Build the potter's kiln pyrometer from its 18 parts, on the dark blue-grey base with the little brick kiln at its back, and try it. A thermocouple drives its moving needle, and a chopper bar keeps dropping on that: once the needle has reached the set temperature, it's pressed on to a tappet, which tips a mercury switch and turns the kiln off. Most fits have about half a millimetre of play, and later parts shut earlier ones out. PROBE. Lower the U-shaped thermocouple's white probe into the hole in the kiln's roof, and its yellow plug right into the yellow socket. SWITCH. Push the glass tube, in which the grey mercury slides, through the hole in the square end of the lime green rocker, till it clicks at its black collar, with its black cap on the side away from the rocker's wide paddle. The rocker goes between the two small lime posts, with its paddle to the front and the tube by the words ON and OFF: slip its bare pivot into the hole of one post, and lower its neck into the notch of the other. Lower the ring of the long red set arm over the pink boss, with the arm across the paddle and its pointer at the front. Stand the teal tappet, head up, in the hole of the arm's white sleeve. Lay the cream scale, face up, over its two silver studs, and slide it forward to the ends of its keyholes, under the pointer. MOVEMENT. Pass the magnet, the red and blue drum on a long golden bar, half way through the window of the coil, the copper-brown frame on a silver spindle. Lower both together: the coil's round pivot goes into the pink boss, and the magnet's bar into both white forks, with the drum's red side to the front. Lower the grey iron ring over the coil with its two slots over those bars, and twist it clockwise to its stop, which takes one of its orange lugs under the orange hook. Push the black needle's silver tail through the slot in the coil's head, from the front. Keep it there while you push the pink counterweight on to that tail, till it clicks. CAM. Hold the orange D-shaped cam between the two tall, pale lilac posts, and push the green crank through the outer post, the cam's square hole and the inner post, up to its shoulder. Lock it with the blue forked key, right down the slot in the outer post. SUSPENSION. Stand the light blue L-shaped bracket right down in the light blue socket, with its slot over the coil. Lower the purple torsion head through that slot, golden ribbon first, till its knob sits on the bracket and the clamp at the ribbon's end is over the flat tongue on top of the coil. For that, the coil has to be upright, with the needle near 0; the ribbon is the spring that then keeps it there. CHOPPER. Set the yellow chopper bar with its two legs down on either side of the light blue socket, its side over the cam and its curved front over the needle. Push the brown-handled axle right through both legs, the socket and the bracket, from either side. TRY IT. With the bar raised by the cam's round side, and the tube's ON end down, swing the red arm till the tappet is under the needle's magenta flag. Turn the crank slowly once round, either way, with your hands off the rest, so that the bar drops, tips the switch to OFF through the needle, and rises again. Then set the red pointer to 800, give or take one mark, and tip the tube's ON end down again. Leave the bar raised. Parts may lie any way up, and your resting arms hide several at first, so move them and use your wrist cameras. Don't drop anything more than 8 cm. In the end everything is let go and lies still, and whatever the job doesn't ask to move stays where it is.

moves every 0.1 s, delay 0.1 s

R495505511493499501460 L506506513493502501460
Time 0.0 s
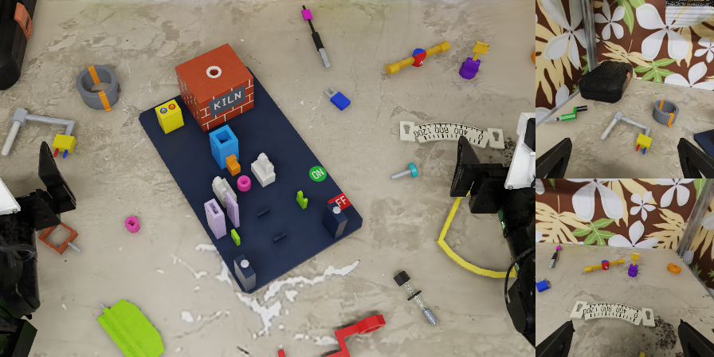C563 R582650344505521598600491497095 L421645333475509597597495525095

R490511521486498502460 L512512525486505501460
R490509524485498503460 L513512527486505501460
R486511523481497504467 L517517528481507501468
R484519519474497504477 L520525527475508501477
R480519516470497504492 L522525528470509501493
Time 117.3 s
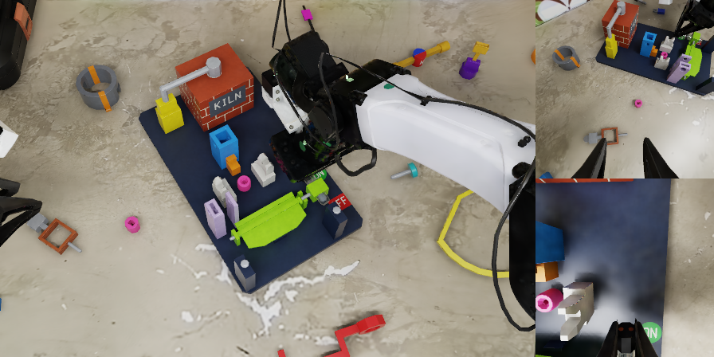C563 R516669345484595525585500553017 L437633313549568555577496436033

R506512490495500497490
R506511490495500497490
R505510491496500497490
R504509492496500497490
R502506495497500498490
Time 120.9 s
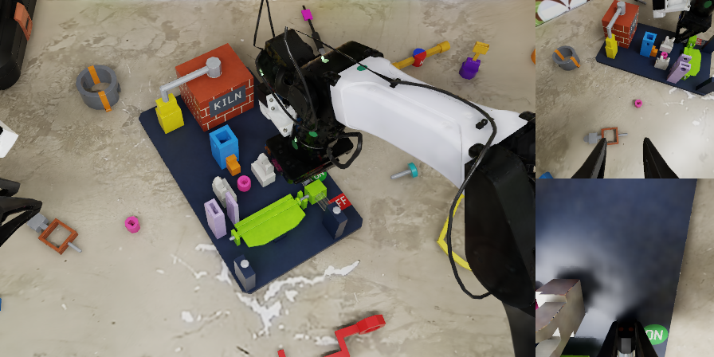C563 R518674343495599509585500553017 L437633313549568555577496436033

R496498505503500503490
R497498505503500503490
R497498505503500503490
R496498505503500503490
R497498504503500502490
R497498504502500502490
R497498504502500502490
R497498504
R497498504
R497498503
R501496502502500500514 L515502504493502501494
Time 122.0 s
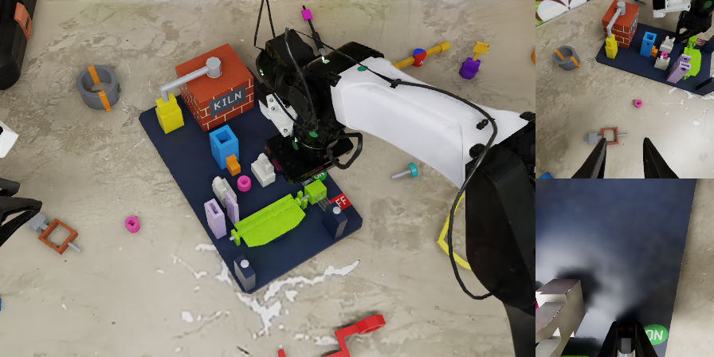C563 R518674343495599509585500553017 L437633313549568555577496436033

R505494501501500499509 L529504507486504501494
R506493501501500498508 L531503508485504501500
R508483499 L530504506486502503500
R508474497 L530506503487502505500
R509466497500500498500 L536507502486504506500
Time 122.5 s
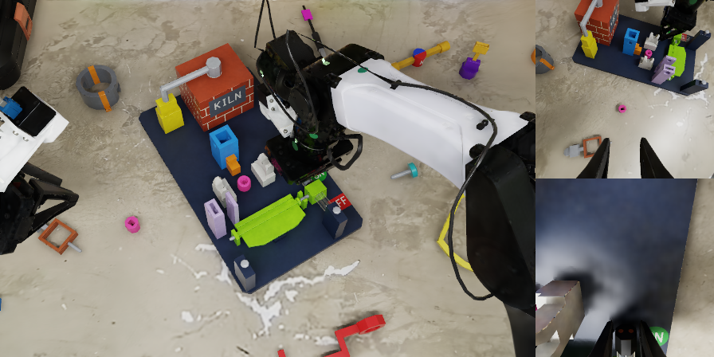C563 R518674343495599510585500553026 L448635315553575540571487431027

R511456498501499500500 L537509500487505507500
R513448501502498503500 L536510497488505508500
R515445500502497505500 L537511494488505509500
R513456500502498504500 L524507496492502507500
R519462501503497506500 L523508495493502508500
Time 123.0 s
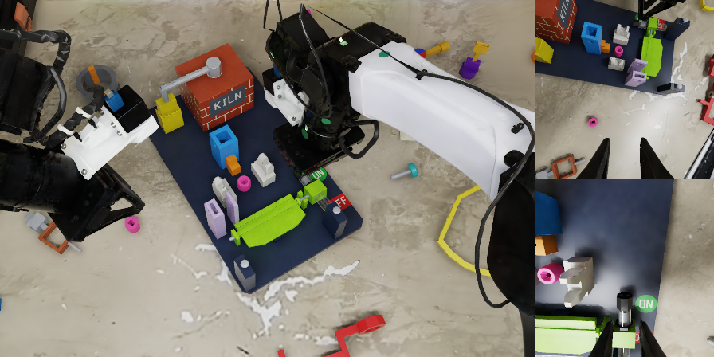C563 R520664342492599510584502554026 L466638315552583520562480424027

R524467500504496507500 L525508492493502509500
R530467498505496509500 L535509491493505510500
R525472500505497507500 L527508493494504508500
R522471499506496508500 L524509491495503508500
R522473498506495508500 L525509489496503509500
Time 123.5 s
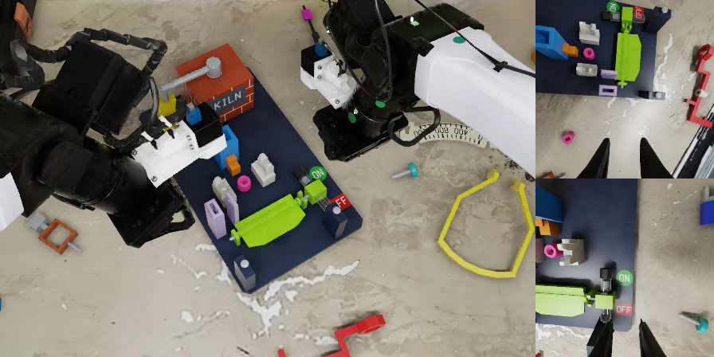C563 R530655342483598513584507554026 L478641312546589508557478420027

R527472493506495509500 L533510485496505511500
R521474496505496507500 L526508488497503509500
R523472495508496508500 L522509488497502509500
R523473492509495508500 L522510485498502510500
R529473486509495509500 L529512482498504511500
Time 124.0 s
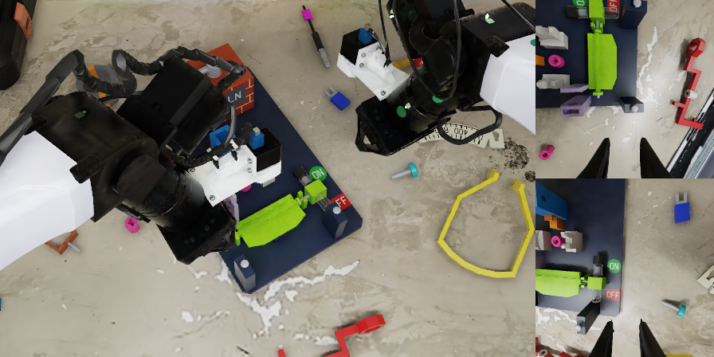C563 R539648340473595517581512557026 L490644306538592501552479417027

R522473492509496507500 L523510484498504509500
R522473492511495507500 L520511483499503509500
R522476488512494507500 L520511482500502510500
R526477481512494508500 L526513477501504511500
R521478487511496506500 L521511481501503509500
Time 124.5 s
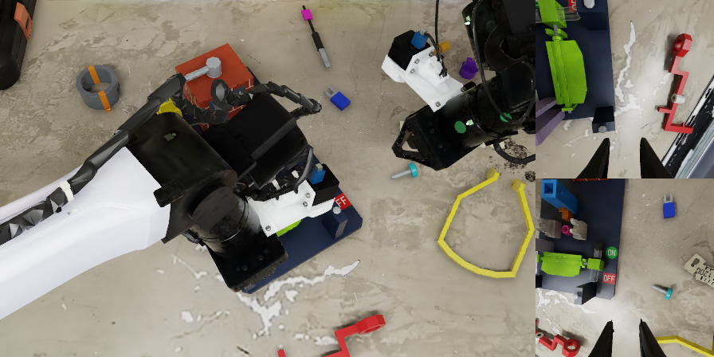C563 R549642335464590525579514560026 L502648299529596496546482413027

R518478488513495506500 L517512481501503509500
R517481485514494505500 L517512480502502509500
R521483479515494505500 L522514476503504510500
R517482485513496504500 L518513478502504509500
R513482486515495504500 L515513479503503509500
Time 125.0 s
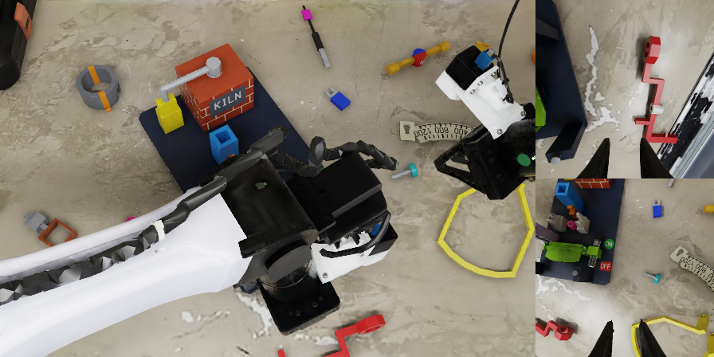C563 R558638329458584535577512563026 L512652290522597494540486409027

R510486487514495503500 L512512482504502508500
R511490484513495502500 L512512482504502507500
R511488487513496502500 L512512481503503507500
R507488491511496501500 L508510488503502506500
R505492491509497501500 L504510494503501505500
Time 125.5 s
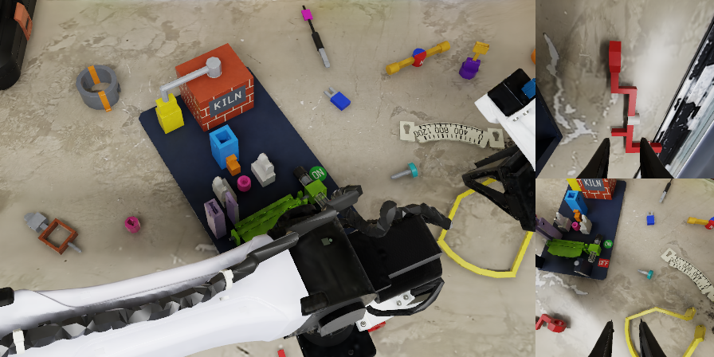C563 R564634323454575547575505566026 L520656280515599494533489406027

R505494492507498501500 L499511497503500505500
R506496491506499501500 L498512498502500504500
R505495493506499501500 L498513498502501504500
R504495493506499501500 L497515497501501504500
R504495493505500500500 L496517496501501505500
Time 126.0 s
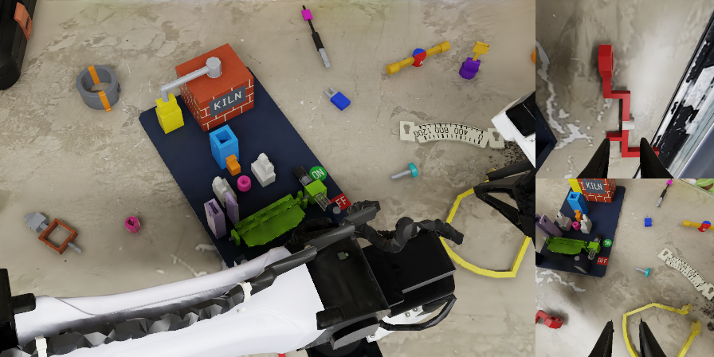C563 R567634319453571552575501566026 L522658279514599495532490406027

R505495493505500500500 L495518495501502506500
R504494495504500500500 L495516495501502505500
R502495497503499500500 L495514497501501505500
R500495499 L494511498501501505500
R500496499 L495510499501501504500
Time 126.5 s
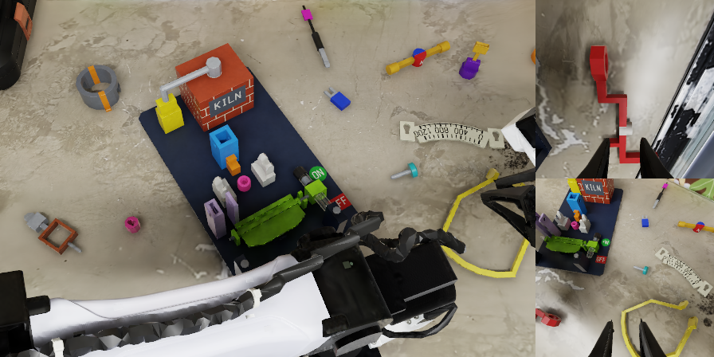C563 R568634317454570555576499565026 L522660277514599495531490405027

R500496499 L495509499501501504500
R500496499 L495509499501500504500
R500496499 L494509499501500504500
R500497499 L495506499501500504500
R500497499 L497503500
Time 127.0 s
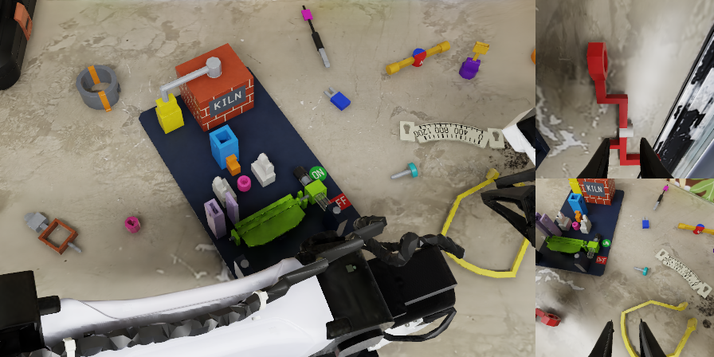C563 R568634317453569555575498566026 L522662277511599495531492405027

R500498499
hold
L500498500
R500498501 L500498500
R501498501 L501498500
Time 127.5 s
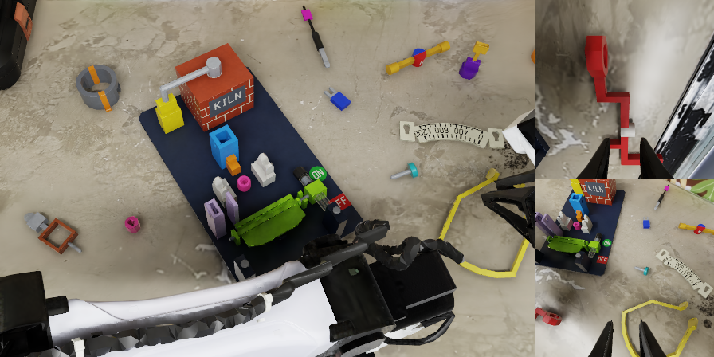C563 R568634317453569555575499566026 L521663277509599496531493405027

R501497501 L502498500
R500497501 L502497500
R500498501 L502497500
L502498500
L502498500
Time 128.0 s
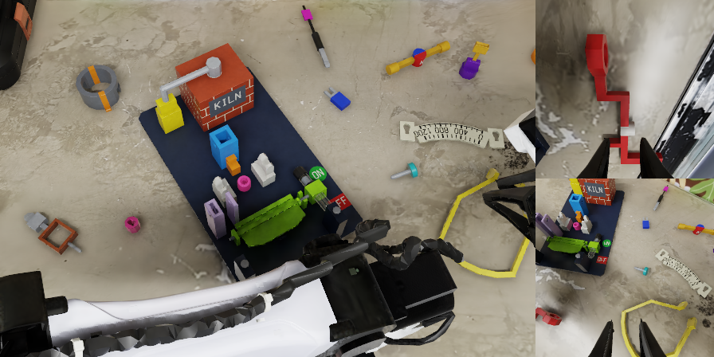C563 R568633317453569555575498566026 L521663277509599495531493405027

hold
hold
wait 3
L503509500501500499500
L506517501502500498500
L505517501
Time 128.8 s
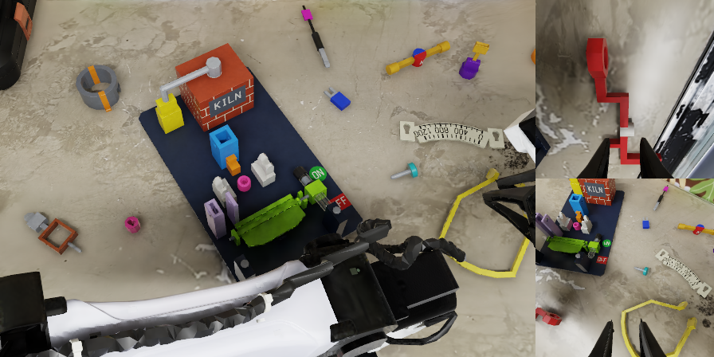C563 R568633317453569555575498566026 L521662277510599496531493405027

L502522501
L500522501
L500522501
L499521501
L499516501
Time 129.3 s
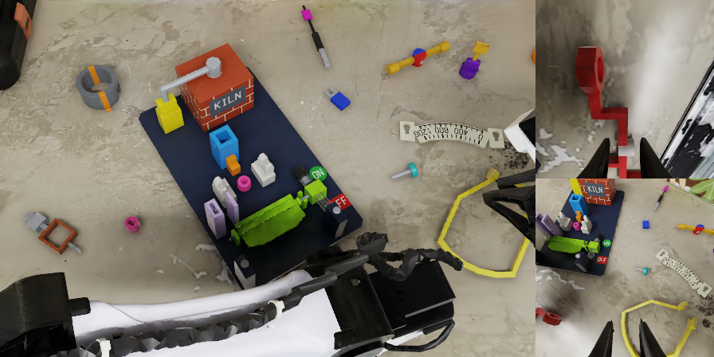C563 R568633317453569555575498566026 L523668277512599497531493405027

L498514500
L496514500500500501500
L494515499
L494516499500500503500
L494514499
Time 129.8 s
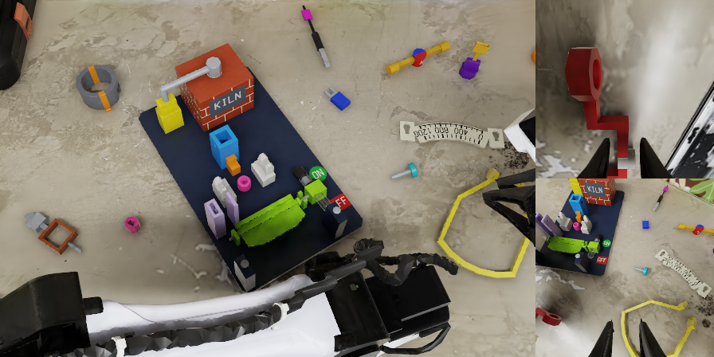C563 R568633317453569555575498566026 L523671277512599497531493405027

L495512500
L496509500
L496508500
L495508500
L495508500
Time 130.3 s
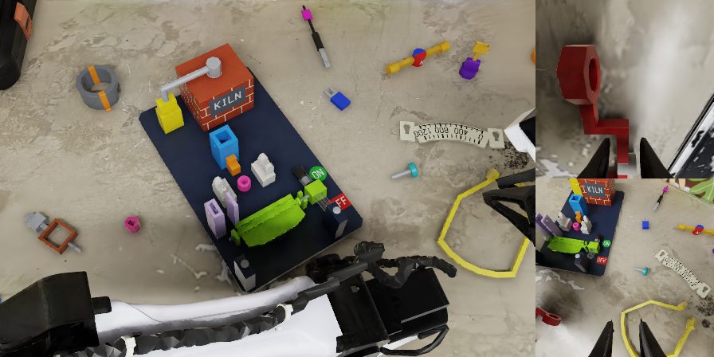C563 R568633317453569555575498566026 L523673277511599497531494405027

L496507500
L498504500
hold
hold
hold
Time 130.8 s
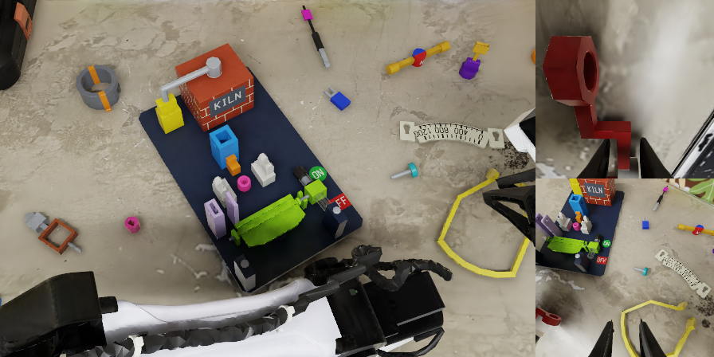C563 R568633317453569555575498566026 L522675277510599497531494405027

hold
L499500500499500500472
L499500500499500500472
L500499500499500500490
L500500500499500500491
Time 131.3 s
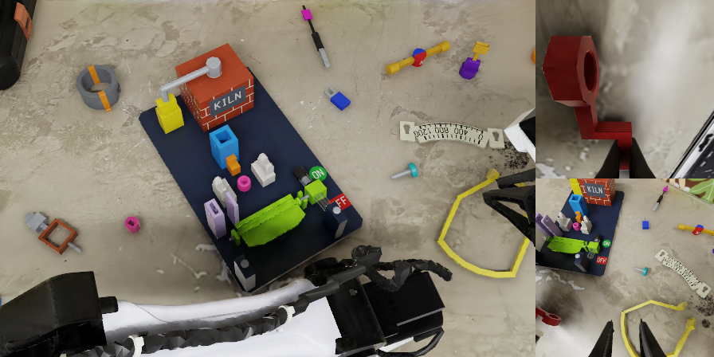C563 R568633317453569555575498566026 L522675277510600497531494405009

L500500500500500500491
L500500499500500500491
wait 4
R500500500500500501514 L497485499499500501491
R500500500500500501514 L493470498499500503491
R499500500500500501509 L493468498499500503491
L497456499
R499500499 L498448499
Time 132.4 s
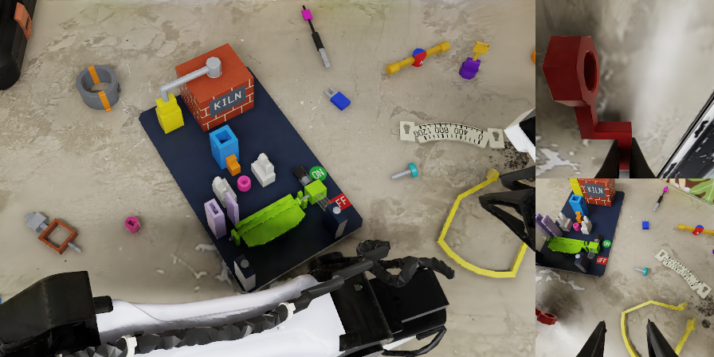C563 R568633317453569555575498566039 L520671277505600496532494405009

L498440498
L503438504497494492491
L506440509494489489491
L508457516491484486491
R500502499 L508471523490480485491
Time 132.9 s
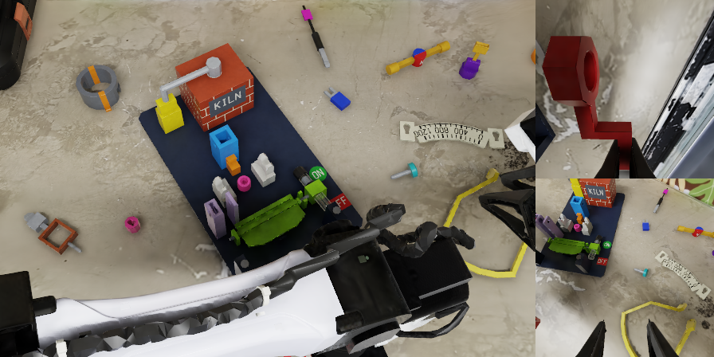C563 R568633317453568556575498566040 L522656278510599494536490407009

R500502499 L505478525489479485491
R500502499 L507478525490479484491
R500502499498500501500 L506476524490479483491
R499502498 L506474525490479482491
R499503497 L505472527490480481491
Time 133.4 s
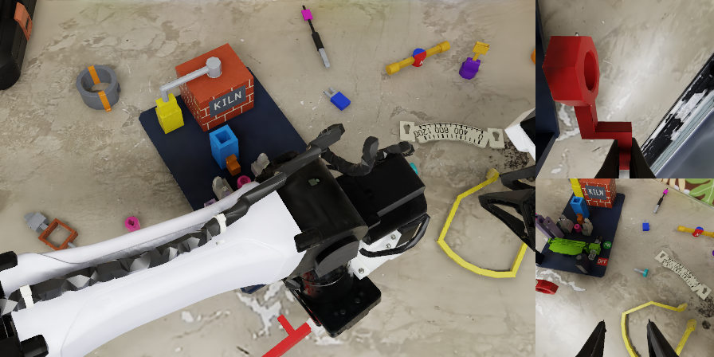C563 R568633317452568556575498566040 L521653289524596486558474423009

R499504495496500501500 L505471528490480480491
R500489496495501501500 L504471527491482481491
R500474497494501501500 L504471524492483482491
R501465499496502500500 L505472519494487483491
R489465500500499497500 L503472519494487484491
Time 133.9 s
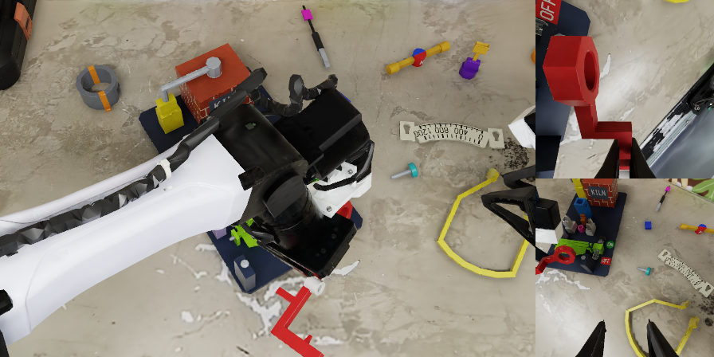C563 R568631316452569554575501566040 L519650299541590484570458443009

R476475495501496493500 L502471521494487483491
R471482495501495491500 L501471521495488484491
R469488495505495491500 L499471522496489484491
R470493497508496492500 L499469521496489483491
R466498498510495493500 L498469521496489483491
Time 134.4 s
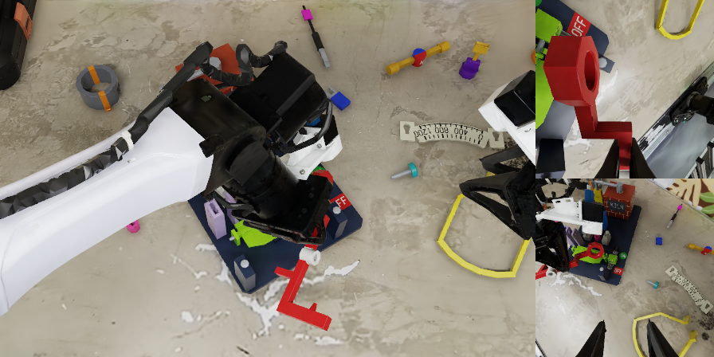C563 R556620315450570551568495574040 L517647307555582485573444462009

R479501503508498495500 L500471515498492486491
R480502503507500497500 L500470516498493486491
R477501500508500498500 L499470516498493485491
R466501493509498499500 L495469521497491484491
R476498497508500499500 L496471517499492486491
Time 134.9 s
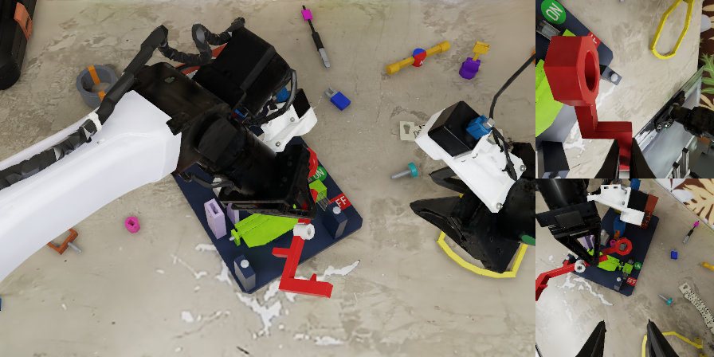C563 R542622310446569549558488580040 L514644314565575488571434476009

R478497499507505502500 L496469517500493485491
R475498499505508505500 L495468516500493484491
R466501493504507507500 L492467520499492483491
R475497497504508506500 L493469518500493485491
R479498502501515509500 L489468522500492483491
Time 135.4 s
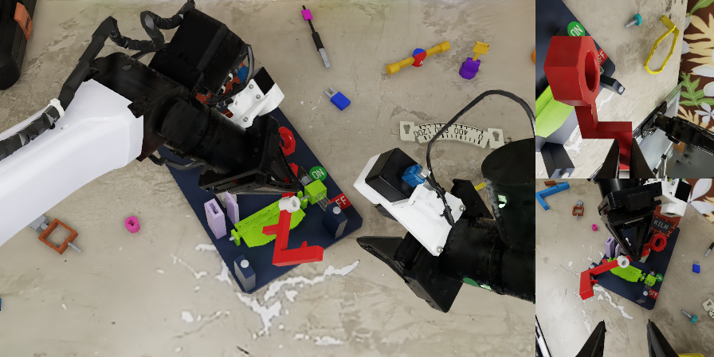C563 R529625303442566548555488583040 L510641321574567493566426490009

R478500503497520512500 L485468525500490481491
R482502503497518510500 L487470522501492483491
R485502506495520511500 L491485515503495488491
R489500510494523512500 L498501505504499493491
R492498510496520510500 L502502499504501495491
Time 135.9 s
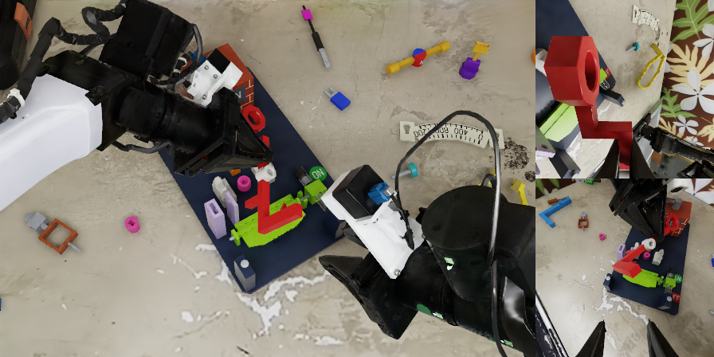C563 R521627298442565550564498577040 L503640329581559500559419502009

R491499509495520511500 L503494501505501495491
R492500510495523512500 L505484505506501494491
R491501511494525514500 L505483505506501494491
R492502512494526514500 L504484503505502495491
R494500514494528515500 L504485502505502495491
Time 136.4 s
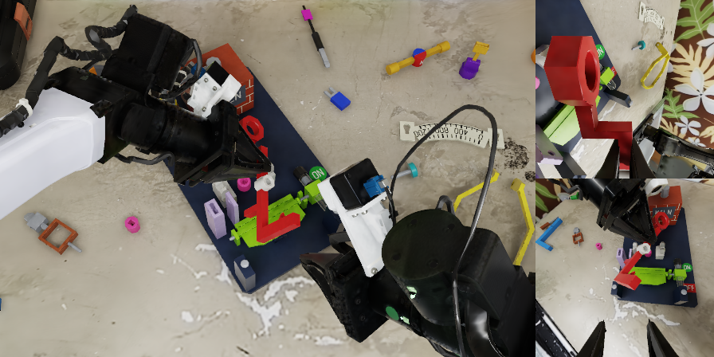C563 R517630298446564555578515560040 L502645328581559500559419503009

R494498514495528516500 L504486501504502496491
R494498514496528517500 L503487501504501496491
R494497514496528518500 L502489501503501497491
R494498513497528518500 L501491501503501498491
R493498512497528519500 L500496500
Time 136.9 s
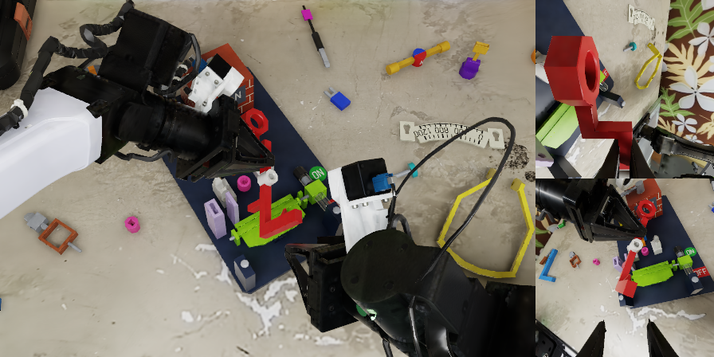C563 R514633299453563562588536531040 L504642328583555501555417499009

R492498512498527519500
R491498512498526520500
R495496512500520515500
R497497512502514509500
R499498512504509505500
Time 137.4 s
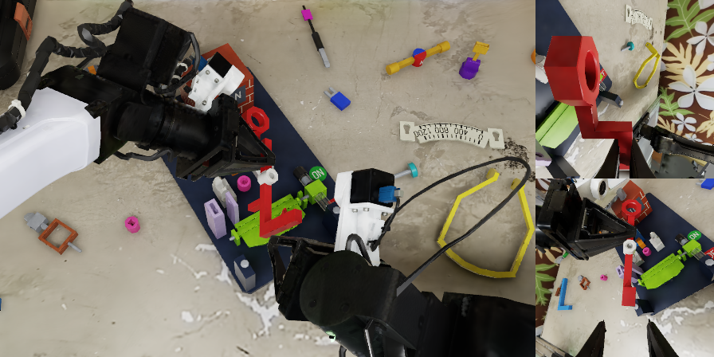C563 R509634300457559568584554506040 L504641328584555501555416498009

R499501512504507502500
R499503513504506500500
R499503513504505499500
R499503513504504499500
R501501511504504499500
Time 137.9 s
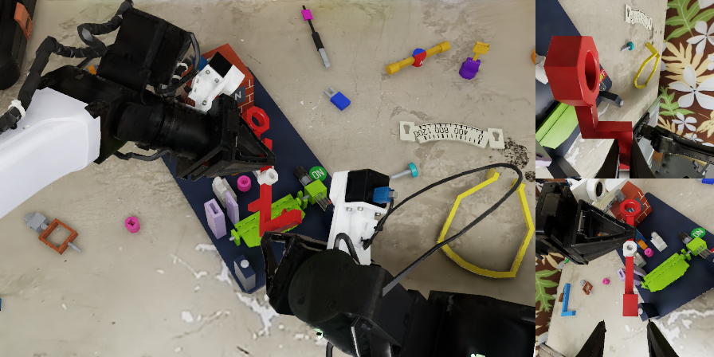C563 R507636301457558569582557503040 L504641328584555501555416498009

R501500509504504499500
R501499506504503499500
R501499506504503499500
R502499506504503499500
R502499506504503498500
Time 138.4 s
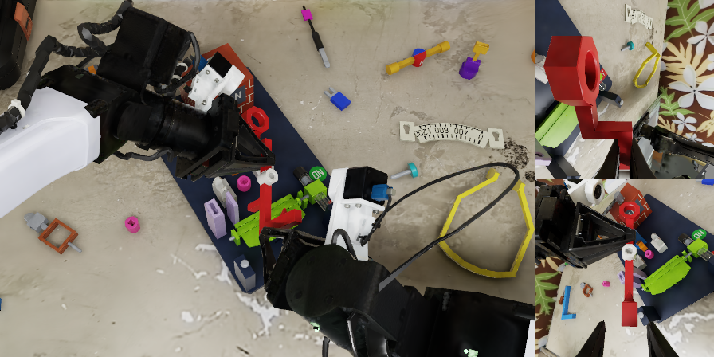C563 R507637302458558570582557502040 L504641328584555501555416498009

R503499505503503498500
R502499504503502498500
R502498503
R501498502
hold
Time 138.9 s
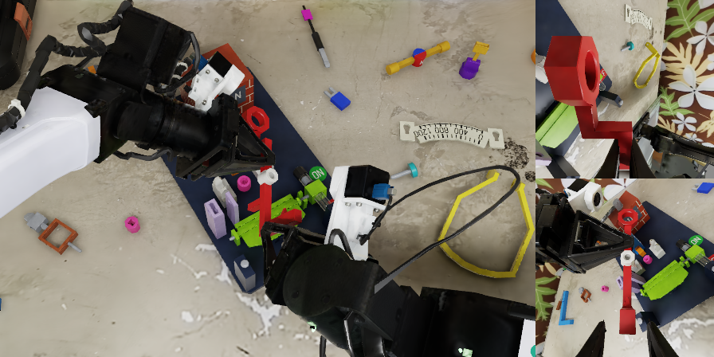C563 R507636304460556573583556502040 L504641328584555501555416498009

hold
hold
hold
R493499506499499501500
R487498513498497503500
R484500518499497503500
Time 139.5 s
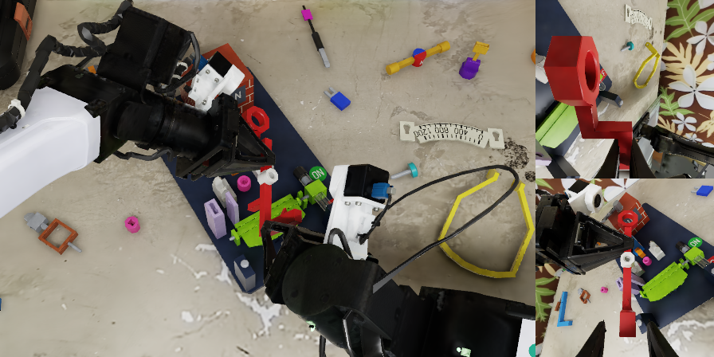C563 R507637305461556573583555502040 L504641328584555501555416498009

R482497518500497505500
R482493514501497506500
R484493511501497505500
R487493510500498504500
R489494509500498504500
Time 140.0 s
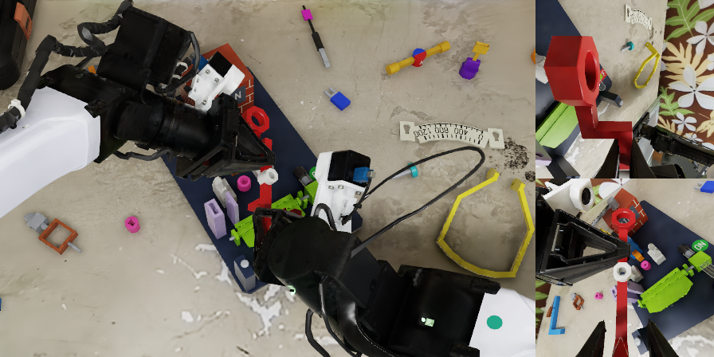C563 R505642311462558572584554501040 L504641328584555501555416498009

R490493507500498504500
R493494504500499504500
R495495502500500503500
R497498501
R498499500499501502500
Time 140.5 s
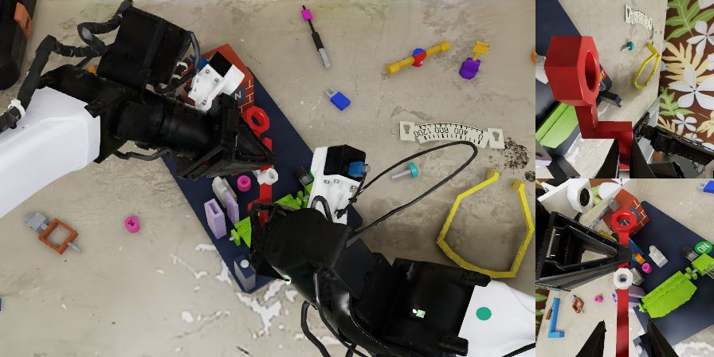C563 R504642312462558572584555501040 L504641328583555501555417498009

R498499500
hold
hold
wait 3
R499498501
R499498501
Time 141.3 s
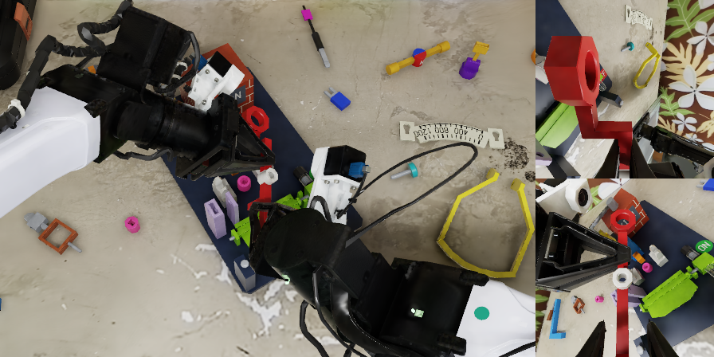C563 R504643312462558572583555499040 L504641328583555501555417498009

R499498500
R499498500
R499497500
R499497501
R499498500
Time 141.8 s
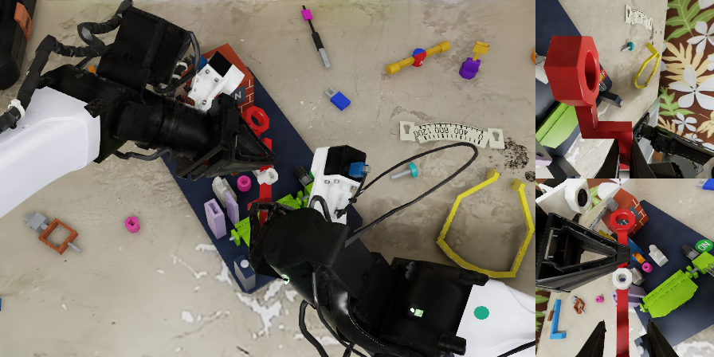C563 R504642312462558572583556499040 L504641328583555501555417498009

hold
hold
hold
R500500500500500500460
R500501500500499500460
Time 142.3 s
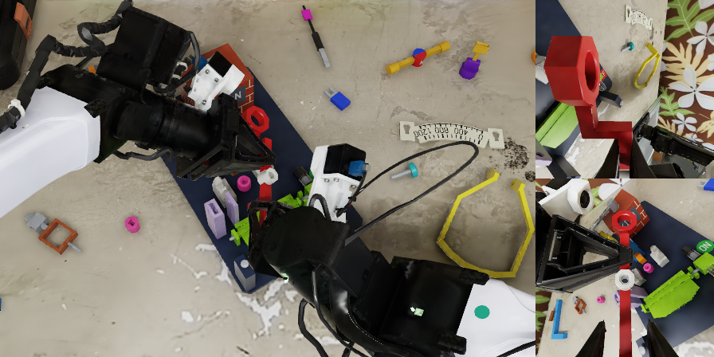C563 R504642312462558572583556499029 L504641328583555501555417498009

R500501500500500500482
R500501500500500500491
R500501500500500500491
R500501500500500500491
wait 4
R500500499 L500501499499500501514
R499500499 L500502497499501501514
R499501499500499499491 L490491496501502501512
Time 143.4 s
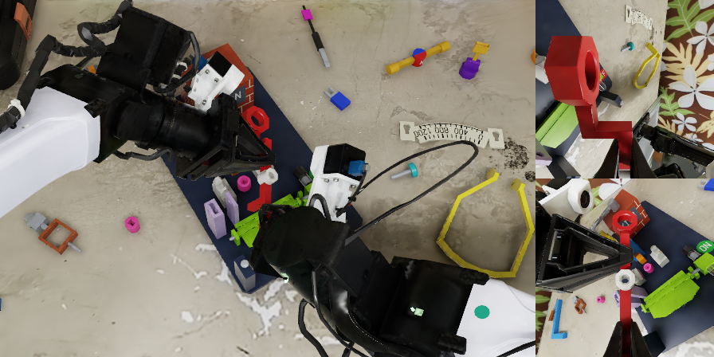C563 R504642312462558572583556499010 L504641328583555501555417498016

R499501499500498499491 L480482495502504501500
R502504499501495494491 L466481496507504502500
R505507497502491489491 L459483496512504503500
R507510496503490486491 L460492492512504504500
R510513496503488483491 L461498490514505506500
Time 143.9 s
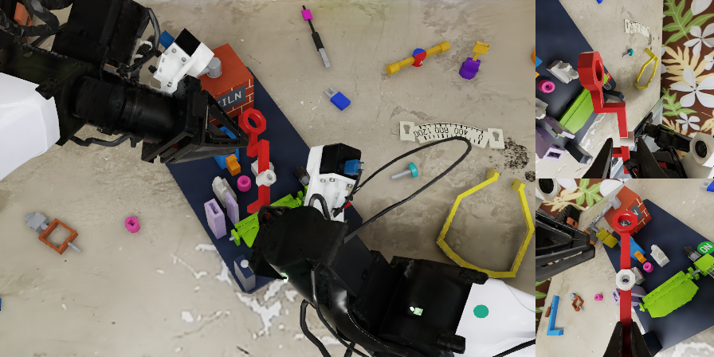C563 R504642312461558571584553502010 L495634330582556505557418492022

R512515495503486481491 L459504490516505507500
R511513495503488484491 L466508491513504507500
R512513494503486483491 L464507491516504508500
R513513493503484481491 L463506491518505508500
R515514492504481479491 L457507488520505510500
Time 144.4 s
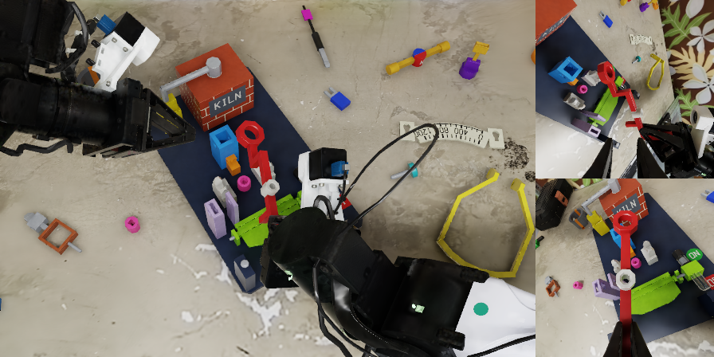C563 R507648312464564568592534517010 L478629329579558518561426472022

R516513491504480479491 L455506487521505512500
R515512490504479479491 L457509484521506514500
R513511492504479480491 L459511483520506515500
R510511494505480483491 L461514481519506516500
R508512495506480484491 L462516481518506517500
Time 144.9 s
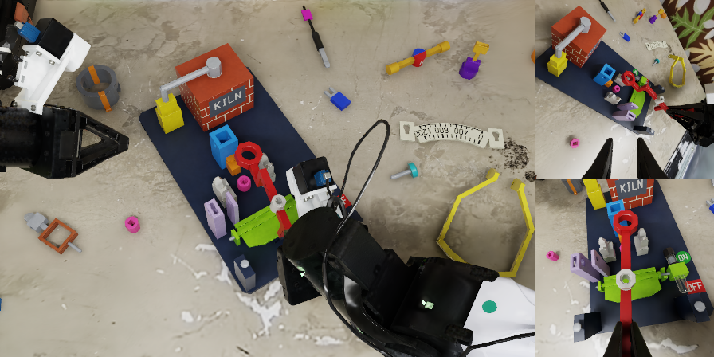C563 R513653311466570563592510538010 L460627326571561535570446452022

R505516497505485489491 L463517479517507518500
R500515500504490495491 L465517479516507519500
R497510502503495499491 L477517484511506514500
R496506502502497501491 L482518484508506513500
R497501501502498502491 L484519486506506512500
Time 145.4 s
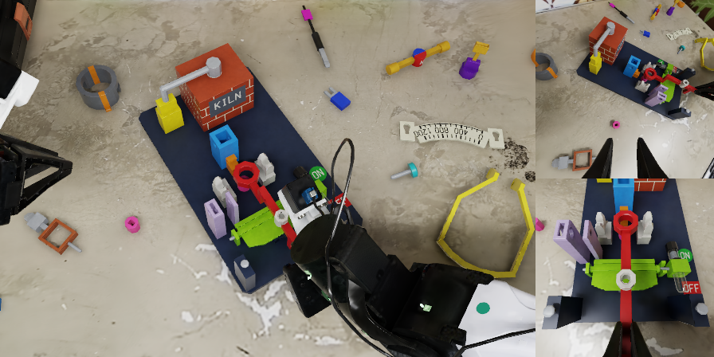C563 R515659310467573560586497550010 L446627320560564548576474440022

R498499501 L483519485505504512500
L486517487504504510500
L489516488503503508500
L491516490501502506500
L492517490500501505500
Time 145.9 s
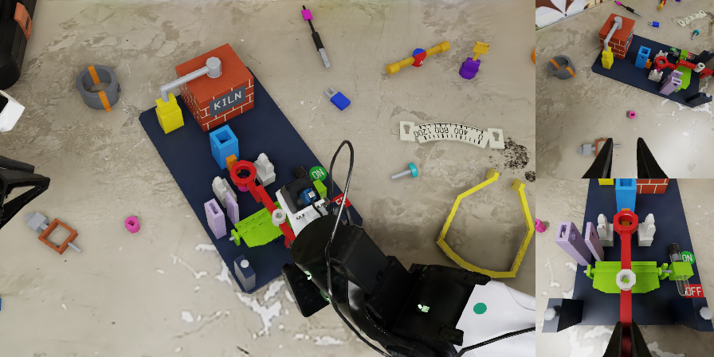C563 R515660310466571561586497551010 L440629317553566553577490436022

L493516491500501504500
R499498500 L493515491500501503500
R499498500 L493515491500501503500
R500498500 L496514493
L499513494497501501500
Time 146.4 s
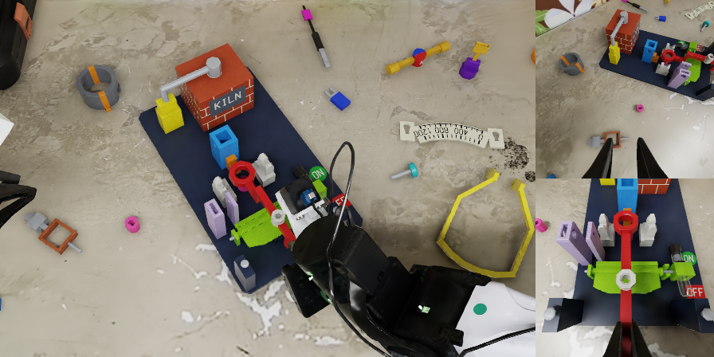C563 R514660310465571561585498552010 L437630314549566557577497437022

L501513496497501500500
L501513496496501500500
L501513496496501500500
L501513496496501500500
L501512496496501499500
